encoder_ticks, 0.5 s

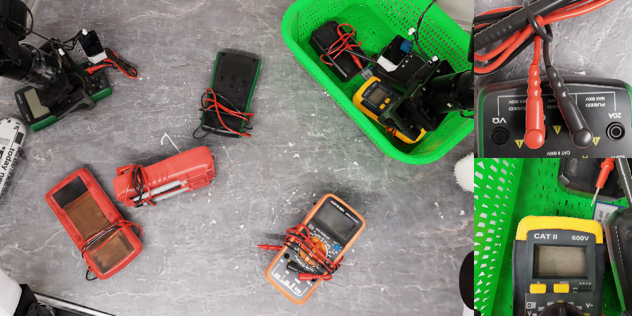R joints 4 139 128 -65 -23 -58, 521 -201 77, 18 41 -90, 90 -44 -2, 83. L joints 20 123 86 -45 21 66, 431 391 15, 25 -30 -92, -74 -67 1, 83. Camera 153 3 750, 28 7 -96, 25 -97 0
2094,3634,3502,1306,1791,1393,83,2270,3445,3024,1541,2291,2800,83

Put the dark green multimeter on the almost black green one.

2094,3634,3502,1306,1791,1393,83,2270,3416,3084,1451,2292,2800,77
